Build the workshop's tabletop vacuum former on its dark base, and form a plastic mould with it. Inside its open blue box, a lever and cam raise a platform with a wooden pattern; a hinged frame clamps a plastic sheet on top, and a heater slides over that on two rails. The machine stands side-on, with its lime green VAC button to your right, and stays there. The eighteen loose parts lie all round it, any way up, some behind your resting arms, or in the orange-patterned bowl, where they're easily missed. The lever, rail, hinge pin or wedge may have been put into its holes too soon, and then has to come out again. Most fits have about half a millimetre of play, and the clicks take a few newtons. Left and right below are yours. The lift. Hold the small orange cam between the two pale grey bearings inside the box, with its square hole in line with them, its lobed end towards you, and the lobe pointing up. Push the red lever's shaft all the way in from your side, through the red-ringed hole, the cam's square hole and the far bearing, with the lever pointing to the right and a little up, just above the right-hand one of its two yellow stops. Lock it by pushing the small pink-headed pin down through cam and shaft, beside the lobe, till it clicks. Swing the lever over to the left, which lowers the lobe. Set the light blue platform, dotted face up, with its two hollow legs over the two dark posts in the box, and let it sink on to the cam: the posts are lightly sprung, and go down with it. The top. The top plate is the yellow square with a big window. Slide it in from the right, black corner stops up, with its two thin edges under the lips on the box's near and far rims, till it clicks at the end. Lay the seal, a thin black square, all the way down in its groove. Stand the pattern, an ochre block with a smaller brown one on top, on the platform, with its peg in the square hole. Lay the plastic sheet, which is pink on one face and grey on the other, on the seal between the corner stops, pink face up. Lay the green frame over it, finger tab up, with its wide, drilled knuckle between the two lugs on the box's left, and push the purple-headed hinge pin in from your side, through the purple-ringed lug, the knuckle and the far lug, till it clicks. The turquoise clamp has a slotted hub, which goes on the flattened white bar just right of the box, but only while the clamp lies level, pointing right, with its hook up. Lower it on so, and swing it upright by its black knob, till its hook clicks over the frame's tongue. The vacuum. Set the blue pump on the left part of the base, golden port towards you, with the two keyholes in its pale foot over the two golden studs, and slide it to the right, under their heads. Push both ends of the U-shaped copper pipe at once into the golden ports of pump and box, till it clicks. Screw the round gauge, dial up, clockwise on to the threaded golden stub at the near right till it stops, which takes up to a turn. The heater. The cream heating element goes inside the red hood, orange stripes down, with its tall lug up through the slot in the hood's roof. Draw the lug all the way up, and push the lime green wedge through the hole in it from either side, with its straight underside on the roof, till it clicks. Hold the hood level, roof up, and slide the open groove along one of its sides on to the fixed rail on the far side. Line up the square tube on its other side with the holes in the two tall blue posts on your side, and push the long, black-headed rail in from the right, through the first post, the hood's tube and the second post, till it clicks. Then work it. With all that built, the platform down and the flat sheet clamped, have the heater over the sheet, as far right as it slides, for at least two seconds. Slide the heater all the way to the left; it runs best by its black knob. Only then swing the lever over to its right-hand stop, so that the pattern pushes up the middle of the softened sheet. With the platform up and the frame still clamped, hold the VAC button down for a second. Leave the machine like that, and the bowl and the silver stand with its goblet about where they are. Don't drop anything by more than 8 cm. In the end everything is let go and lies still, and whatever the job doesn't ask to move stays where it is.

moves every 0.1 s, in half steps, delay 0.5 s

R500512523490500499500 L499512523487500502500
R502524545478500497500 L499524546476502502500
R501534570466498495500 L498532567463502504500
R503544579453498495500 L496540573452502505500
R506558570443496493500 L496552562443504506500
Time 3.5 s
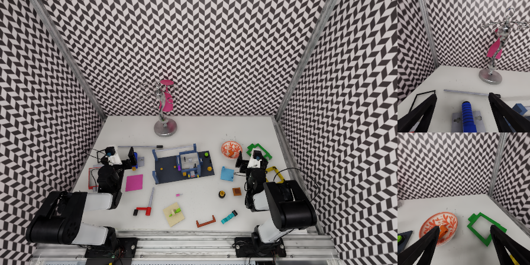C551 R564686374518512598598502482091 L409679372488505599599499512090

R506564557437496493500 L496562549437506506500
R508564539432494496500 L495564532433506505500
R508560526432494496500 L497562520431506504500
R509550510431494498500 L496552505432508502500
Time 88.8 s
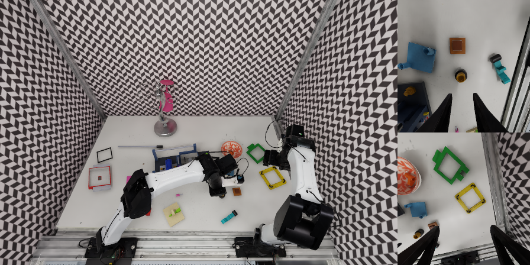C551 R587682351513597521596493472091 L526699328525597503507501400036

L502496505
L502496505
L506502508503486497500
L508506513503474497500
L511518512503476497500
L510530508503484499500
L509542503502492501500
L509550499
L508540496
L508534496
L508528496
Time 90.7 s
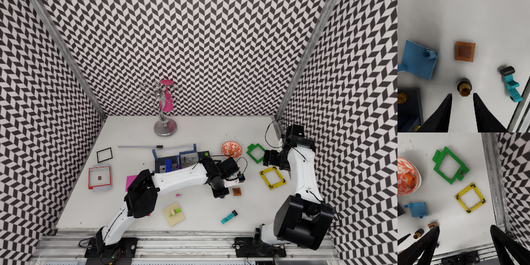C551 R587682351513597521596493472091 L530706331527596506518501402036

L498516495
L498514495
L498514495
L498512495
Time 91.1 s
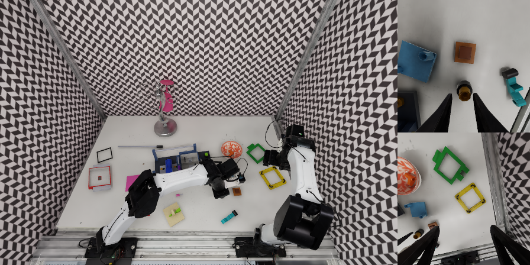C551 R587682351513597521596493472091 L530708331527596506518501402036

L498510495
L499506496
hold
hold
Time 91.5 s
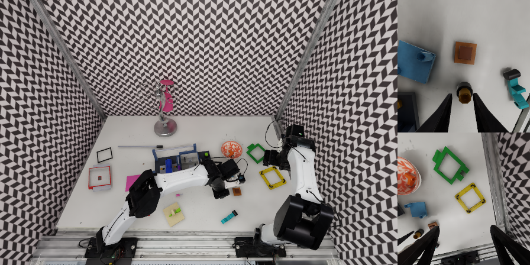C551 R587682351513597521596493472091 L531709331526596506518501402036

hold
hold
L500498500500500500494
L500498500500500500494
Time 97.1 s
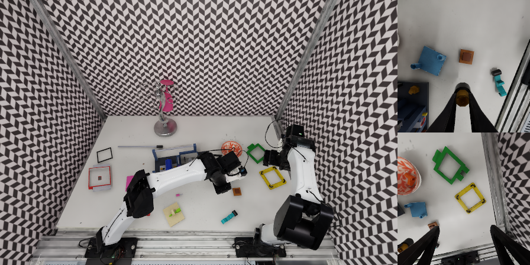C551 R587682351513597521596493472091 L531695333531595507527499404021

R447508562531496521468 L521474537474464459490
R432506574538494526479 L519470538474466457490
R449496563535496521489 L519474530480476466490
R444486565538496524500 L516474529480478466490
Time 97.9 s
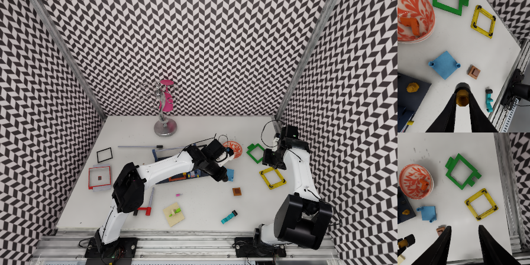C551 R580685358504595530597504474049 L531692344554584505557468424021

R415470556541484533500 L499464534474476459490
R405464554543482536500 L493460538473476457490
R405456550544480538500 L491452539473476455490
R403450543544478538500 L490448535472478452490
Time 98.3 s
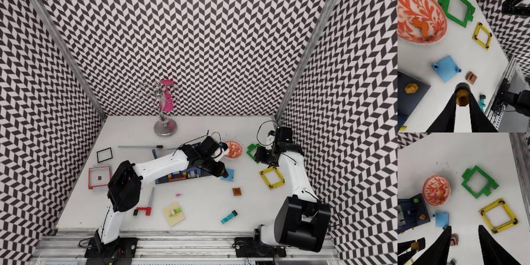C551 R572685365493590543596518478049 L531690348563577505561454435021

R402446532543474540500 L487446532472480452490
R401442523541472540500 L484444528470482452490
R402438513541468540500 L476442526471486450490
R401436504540468539500 L471440522471488450490
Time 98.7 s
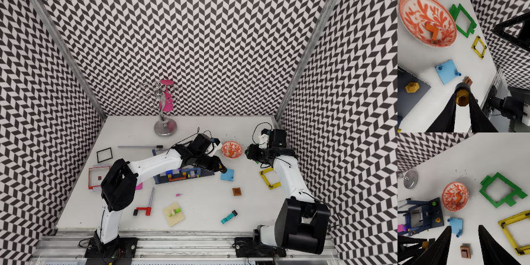C551 R560683371477581554593534488049 L528688353573568506562438451021

R403436492538464538500 L463438517471490450490
R405434482536462538500 L458434511471492450490
R409434471534460537500 L448432503469496449490
R412436461532458536500 L444430498469498449490
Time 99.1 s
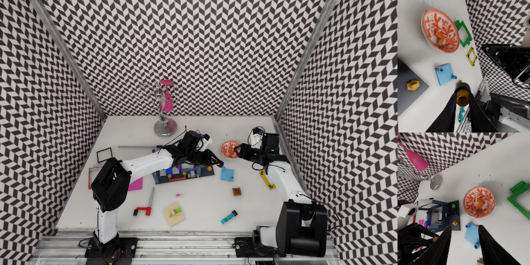C551 R546680373457566562586551505049 L523684358583555508554421470021

R418438451531458534500 L435432486471504450490
R422440444529458531500 L431434479472506452490
R443448455526466524500 L448444478481510462490
R449450451524466521500 L449448470482512466490
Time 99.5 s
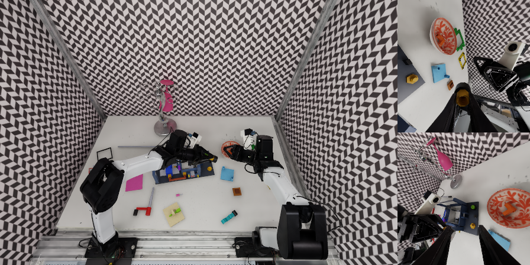C551 R532675371437549560573564524049 L515679361592538509539409490021

R450454447524466521500 L443452462483514469490
R454462444521468518500 L443462462484514473490
R456464445519468517500 L450468466489512477490
R462464449518472515500 L464472471494512481490
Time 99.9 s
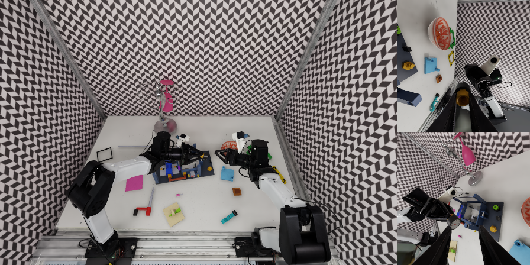C551 R520670363421533551557571542049 L503673361597521509520402509021

R466468452519474513500 L468480470496512486490
R470472458515478512500 L472482476498510489490
R479476469514484509500 L479486482501508492490
R479480482513488506500 L487492487502508494490
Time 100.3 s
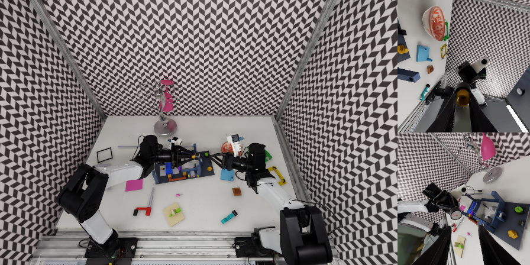C551 R513666355411523540543573553049 L495668357599509505507402521021

R478484490511492504500 L492498491504506495490
R476488496509496503500 L493500496503504497490
R478492501508498503500 L495504496
R480496508 L494506498
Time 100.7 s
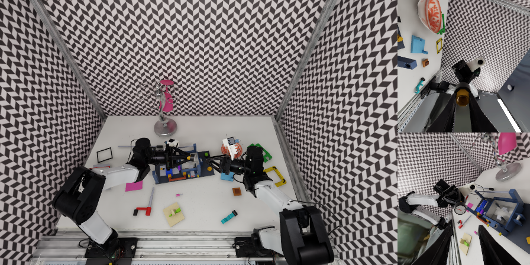C551 R508664349406517531533572560049 L490666353600503502502403525021

R482498511 L496506499
R483496511 L498506499
R490492509506502502500 L500508500
R495490509506502502500 L500508500
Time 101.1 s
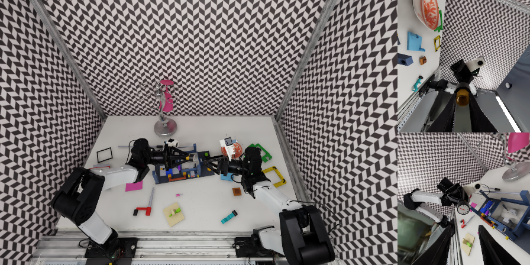C551 R505662347405514527529571564049 L490664352600501500501403525021

R497488509506502502500 L501508503
R497490509506502502500 L501508503
R497490509506502502500 L501508504
R496490507506500502500 L501506503
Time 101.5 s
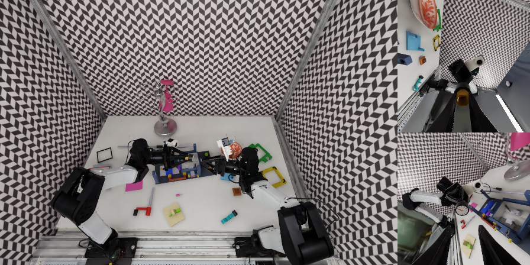C551 R502663347405514527529571564049 L489664352600500499500403523021

R496490505
R497490503
R499494502
hold
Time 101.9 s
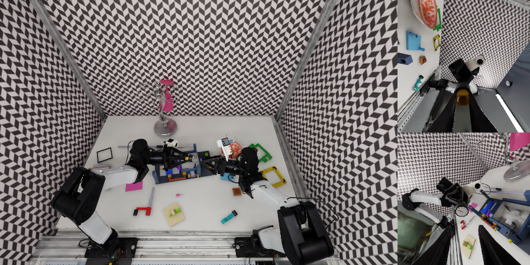C551 R502663347405514528529571564049 L489664352600500499500403524021

hold
hold
R492502499
R483504500
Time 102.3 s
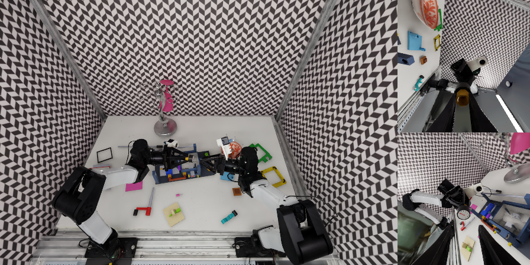C551 R502661348405513528529570565049 L489665352600500499500403524021

R477504500500502500500
R475504504
R478502507
R482500509501506503500
R486500510501506503500
R487498508
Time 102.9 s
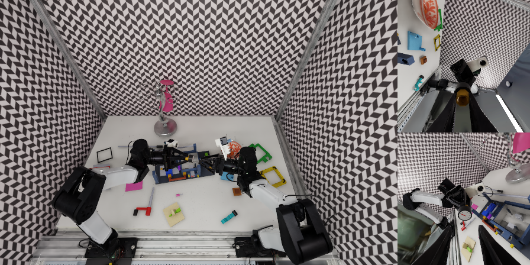C551 R500662347404513527528570566049 L489665352600500499500403524021

R489498509
R487498508
R487498508
R492498506
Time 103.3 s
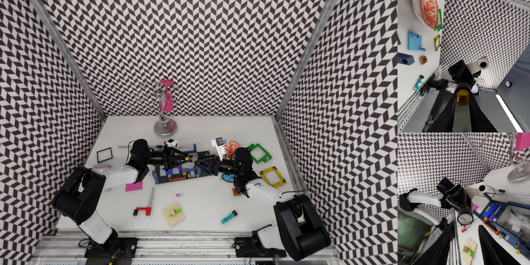C551 R496662348405513527528570565049 L489665352600500499500403524021

R497498503
hold
hold
hold
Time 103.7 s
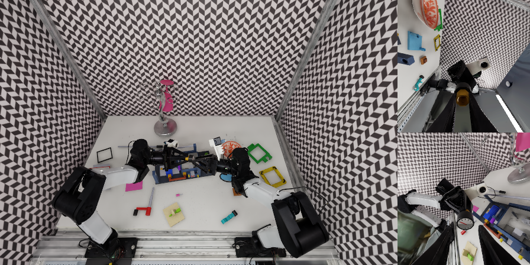C551 R494663349405512528528570565049 L489665352600500499500403524021

hold
R497498503
R492498504
R490498505
